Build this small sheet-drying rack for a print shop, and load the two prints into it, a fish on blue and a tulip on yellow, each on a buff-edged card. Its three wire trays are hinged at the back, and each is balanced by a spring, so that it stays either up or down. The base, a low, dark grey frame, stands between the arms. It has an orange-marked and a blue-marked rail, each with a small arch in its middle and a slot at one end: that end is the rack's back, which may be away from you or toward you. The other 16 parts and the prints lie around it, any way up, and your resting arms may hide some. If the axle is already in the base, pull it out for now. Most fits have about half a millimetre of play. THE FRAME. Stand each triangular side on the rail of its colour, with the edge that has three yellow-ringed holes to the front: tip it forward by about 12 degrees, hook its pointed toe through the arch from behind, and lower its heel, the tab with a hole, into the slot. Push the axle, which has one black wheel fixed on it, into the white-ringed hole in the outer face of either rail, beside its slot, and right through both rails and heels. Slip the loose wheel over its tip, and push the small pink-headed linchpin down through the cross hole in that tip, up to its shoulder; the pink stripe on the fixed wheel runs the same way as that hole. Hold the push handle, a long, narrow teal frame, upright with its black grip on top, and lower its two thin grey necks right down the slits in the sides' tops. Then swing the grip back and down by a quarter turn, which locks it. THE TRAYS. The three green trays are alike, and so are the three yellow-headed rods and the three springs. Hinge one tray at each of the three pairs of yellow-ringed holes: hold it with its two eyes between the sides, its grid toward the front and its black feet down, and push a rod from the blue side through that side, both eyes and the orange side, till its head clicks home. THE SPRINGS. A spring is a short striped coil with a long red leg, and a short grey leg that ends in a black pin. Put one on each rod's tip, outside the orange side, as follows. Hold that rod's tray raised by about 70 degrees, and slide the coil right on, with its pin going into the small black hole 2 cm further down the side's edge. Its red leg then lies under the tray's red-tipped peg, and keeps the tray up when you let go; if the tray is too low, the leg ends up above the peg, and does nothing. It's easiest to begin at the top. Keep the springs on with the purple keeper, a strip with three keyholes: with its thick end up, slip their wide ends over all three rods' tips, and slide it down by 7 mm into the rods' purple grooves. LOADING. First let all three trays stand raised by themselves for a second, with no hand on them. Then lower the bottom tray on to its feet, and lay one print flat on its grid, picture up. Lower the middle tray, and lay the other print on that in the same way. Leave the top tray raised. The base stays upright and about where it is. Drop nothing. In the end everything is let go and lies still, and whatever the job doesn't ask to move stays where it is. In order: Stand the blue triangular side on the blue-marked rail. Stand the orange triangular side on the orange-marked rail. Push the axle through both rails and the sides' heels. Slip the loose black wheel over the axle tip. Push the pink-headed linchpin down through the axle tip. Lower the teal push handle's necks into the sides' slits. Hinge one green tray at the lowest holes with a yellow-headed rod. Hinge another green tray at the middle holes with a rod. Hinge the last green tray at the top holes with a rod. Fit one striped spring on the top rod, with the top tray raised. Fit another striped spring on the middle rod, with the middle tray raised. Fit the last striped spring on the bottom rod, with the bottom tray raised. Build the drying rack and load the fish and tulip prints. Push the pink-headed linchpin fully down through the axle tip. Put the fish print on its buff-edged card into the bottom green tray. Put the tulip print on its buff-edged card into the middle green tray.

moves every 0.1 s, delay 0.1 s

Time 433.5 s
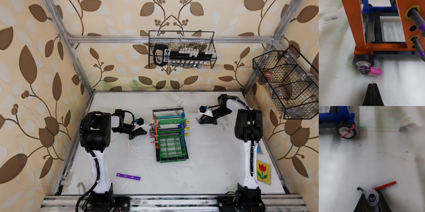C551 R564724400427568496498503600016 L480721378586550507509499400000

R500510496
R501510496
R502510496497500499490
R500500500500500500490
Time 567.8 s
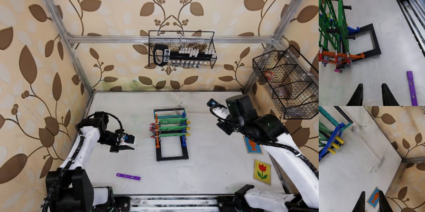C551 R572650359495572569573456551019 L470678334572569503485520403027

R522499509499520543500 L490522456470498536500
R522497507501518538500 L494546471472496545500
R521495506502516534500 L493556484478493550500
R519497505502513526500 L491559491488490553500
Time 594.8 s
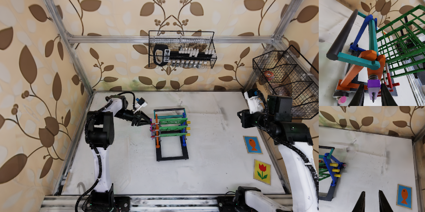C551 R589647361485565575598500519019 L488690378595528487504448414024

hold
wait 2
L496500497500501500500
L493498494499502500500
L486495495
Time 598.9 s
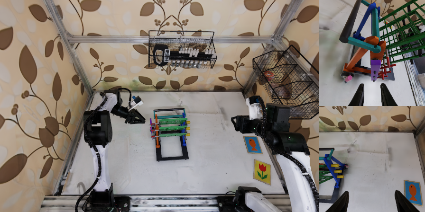C551 R589657355485561578599515507085 L482687377584549479508450414024

R496548478511513522509 L539451505533506538500
R508547498509506509500 L539458508533502530500
R521543516507500496500 L538463513532499524500
R540537531503498486500 L536463520534495517500
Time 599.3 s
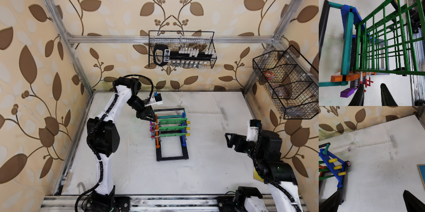C551 R591677349487557581596527497093 L498672369560578480507471405024

R550533535500494479500 L536457525537493513500
R557531531499493478500 L539447522538493506500
R560532525499492479500 L550435518541496499500
R561535514499492482500 L560438507539503494500
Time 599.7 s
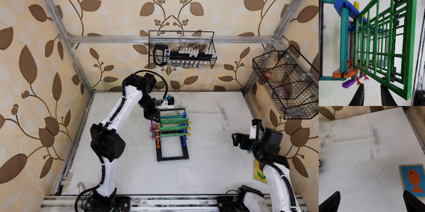C551 R610693357497566575599512493093 L501667366537593495513490401023

R560536506499492484500 L565444498536508492500
R552536498499494488500 L563460489531509494500
R544536492499495491500 L561472483526509497500
R531531489499496495500 L542489485524498505500
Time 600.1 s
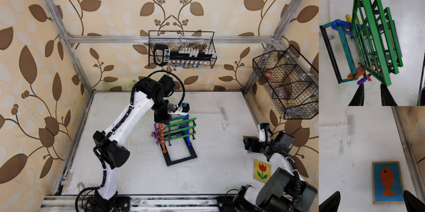C551 R629707357504571570600501493093 L514660355528596507499508400023

R523527488498498498500 L522503492524487514500
R510516492499498500500 L501506507527479517500
R501509495500499502500 L492502515530477516500
R496504498 L492499518529480511500
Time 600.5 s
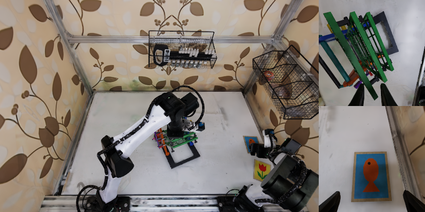C551 R636713354506573568600499492093 L517668345501598521500521402023

R495504498500499503500 L497494516527485506500
R495505498500499503500 L502496516520491499500
R495505498500499503500 L505501518514495495500
R495505498500499503500 L508498519512497492500
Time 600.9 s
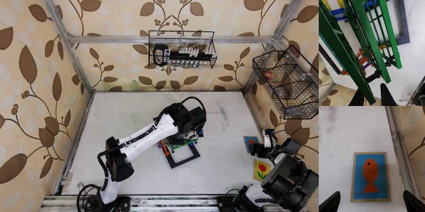C551 R636713354506573568600500492093 L513672343487595528500528404023

R496504498 L515493521512497489500
R497503498 L520487523513497486500
R498501499 L521485524514497485500
R498501499 L521485524514497485500
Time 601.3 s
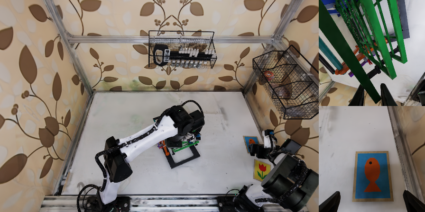C551 R635714353504573569600501493093 L512674343485595527500527404023

L522485523514497485500
L524485523514498485500
L525489522512498486500
L526493520510499487500
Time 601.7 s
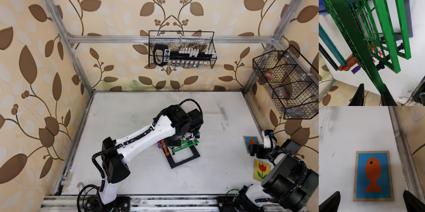C551 R635714353504573569600501493093 L511671344487594532502532405023

L525497517508499489500
L524497516507499489500
L522497514507500490500
L521497513506500491500
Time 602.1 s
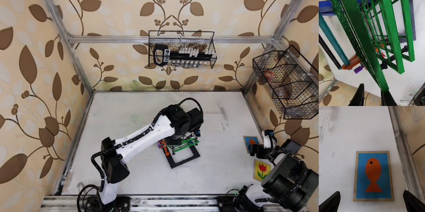C551 R635714353504573569600501493093 L512670345489594534503534406023

L520498513506500491500
L520498512505500491500
L519498512505500491500
L519498511505500492500
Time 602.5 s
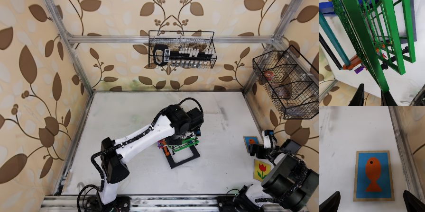C551 R635714353504573568600502493093 L512670345489593534503535406023

L519498511505500492500
L513497508503500494500
L508497505500501496500
L505494505499501498500
L502491504497501499500
L502490506497502499500
L502494506496503500500
L498498504495504502500
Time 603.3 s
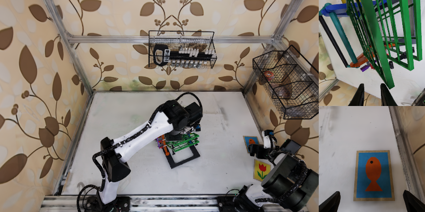C551 R635714353504573568600502493093 L513665350492593537507537407023

L495500503495505502500
L496502498494505503500
L498504494494504503500
L500505491494504502500
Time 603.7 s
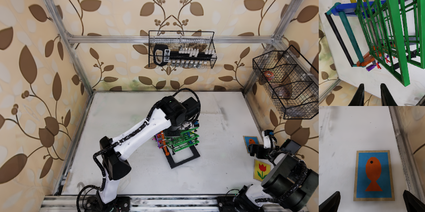C551 R635714353504573568600502493093 L511664353493592538506538408023

L501505491494504502500
L501505491494504502500
L501505491494504502500
L500505492494503502500
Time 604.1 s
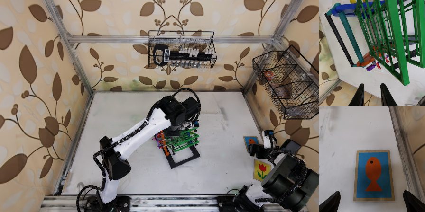C551 R635714353504573568600502493093 L511664352493593536505536407023

L500505493496502502500
L499503495497501502500
L498501496
L497501498
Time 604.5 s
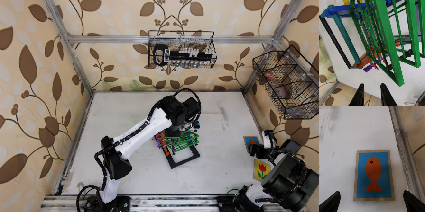C551 R635714353504573568600502493093 L512665351493594534504534406023

L497501498
L497500498
L497500498
L496500499
L496500499
L496500498
L497501498
L497501498
L496501498
L496500498
L496500498
L496500498
L496500498
L496500498
L496500498
L492499497500501501500
L487498495
L474497490500502500500
L465490486502502498500
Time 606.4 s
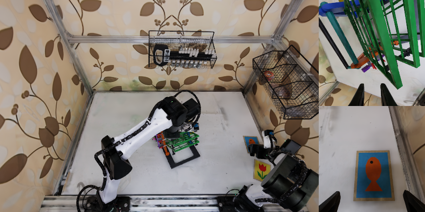C551 R635714353504573568600502493093 L509668349489595530501531405023

L454485483503502495500
L452484484505502493500
L453490485505502492508
L458495487506502491508
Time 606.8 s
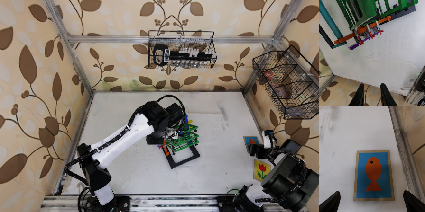C551 R635714353504573568600502493093 L488664339486595528499528404026

L471499495509499485505
L484500502513497479500
L523507514518495466500
L558513524522493457500
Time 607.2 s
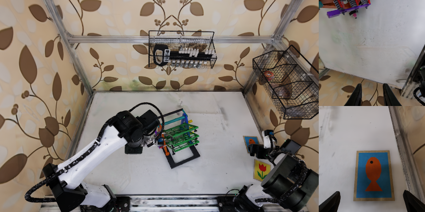C551 R635714353504573568600502493093 L472667331490595530504530405031

L577518525521494453500
L584517524519495451500
L581510518517495449500
L579503513516495447500
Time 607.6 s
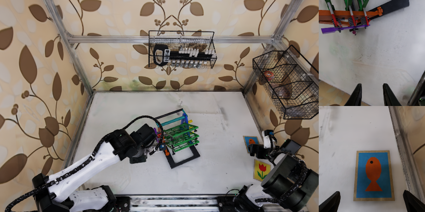C551 R635714353504573568600502493093 L483682330512592537517535408031

L575497507514497446500
L572494503513498446500
L567489499510499446500
L564485494509500445500
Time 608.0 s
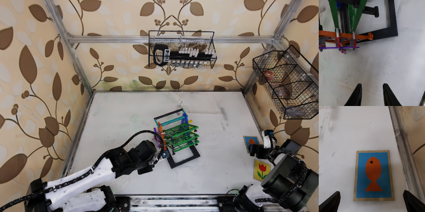C551 R635714353504573568600502493093 L494696324540582541530531410031

L558480491507501446500
L554476489507503446500
L555474499508503454500
L556474508509504460500
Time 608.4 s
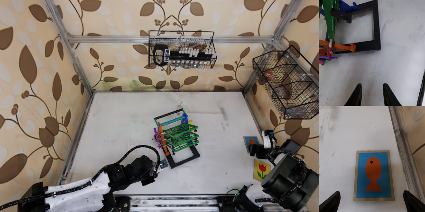C551 R635714353504573568600502493093 L500705318559570540536521409031

L559475520510502468500
L558483525509502474500
L554482526509501477500
L551479524509501478500
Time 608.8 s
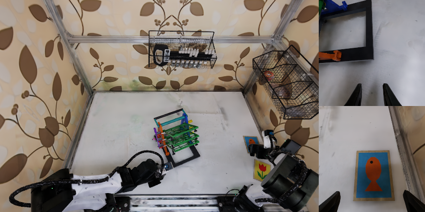C551 R635714353504573568600502493093 L507717320558573536535519408031

L547472523509501477500
L544472522509500479500
L539466520509501479500
L535461517509501478500
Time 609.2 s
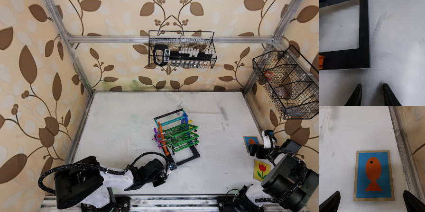C551 R635714353504573568600502493093 L510723322556575536534518408031

L533457516510501478500
L532458515510501478500
L531459514509501479500
L531459514509501479500
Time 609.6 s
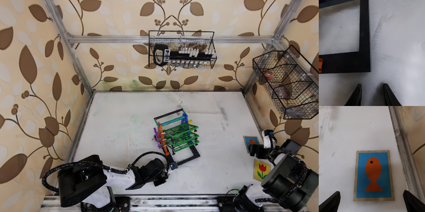C551 R635714353504573568600502493093 L511722323557574536535518408031

L529461513509501480500
L526464513509500481500
L522468512508500483500
L519471510507500485500
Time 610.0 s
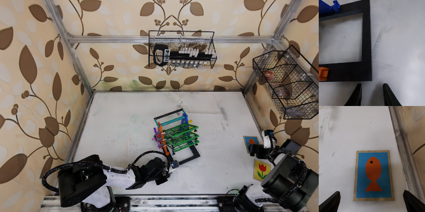C551 R635714353504573568600502493093 L515718324563568538536518408031

L515476508506500488500
L512480506505500490500
L510484505504500492500
L507489503503500495500
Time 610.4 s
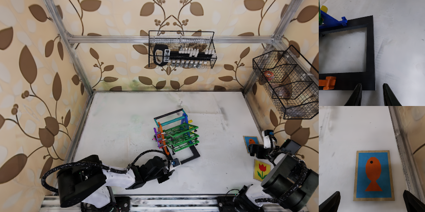C551 R635714353504573568600502493093 L518714326568561540537518409031

L504493502502500497500
L502497501
hold
hold
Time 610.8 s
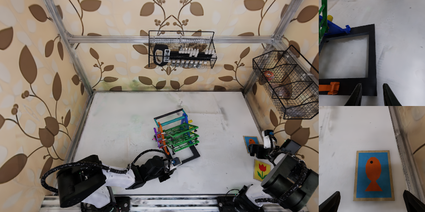C551 R635714353504573568600502493093 L519712326570559541538519409031

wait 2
L499502500
L499502500
L499502500
L499502500
hold
L503500501500500499500
L507499503501500498500
L511500505
L515500508501499497500
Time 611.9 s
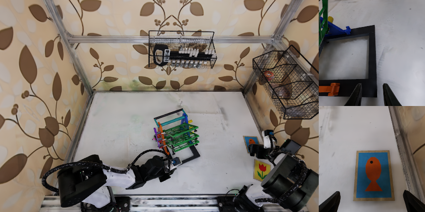C551 R635714353504573568600502493093 L519713327570559541537519409031

L518499509501499496500
L518498510501499496500
L518499509501500496500
L518500509501500496500
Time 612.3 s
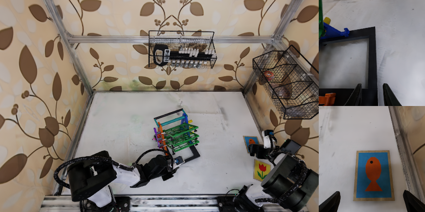C551 R635714353504573568600502493093 L524714329570558541538519409031

L516503509500500496500
L515505508500499497500
L514505507
L514506507
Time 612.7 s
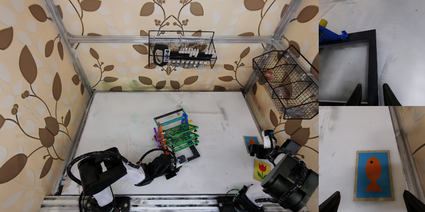C551 R635714353504573568600502493093 L527717331570558542538519409031

L511506506499500499500
L508507505
L506503503
L504503501
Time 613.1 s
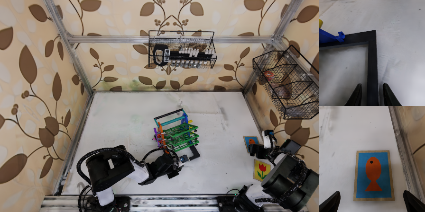C551 R635714353504573568600502493093 L530719333570558542538519409031

L503501501
L503501501
L502501501
L502501501
L502501501
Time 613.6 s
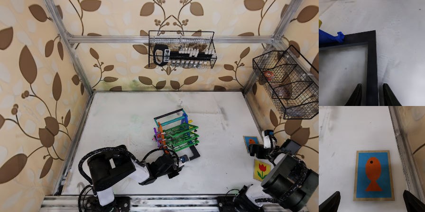C551 R635714353504573568600502493093 L530719333571557541538519409031

hold
hold
hold
hold
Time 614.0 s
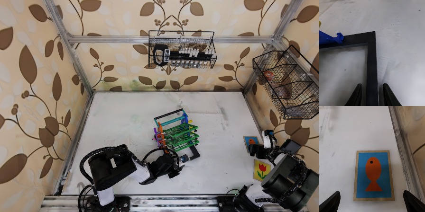C551 R635714353504573568600502493093 L531719333571557541537518409031

L499501500500499500480
L500501500500499500480
L499501500500499501489
L499502499500500501495
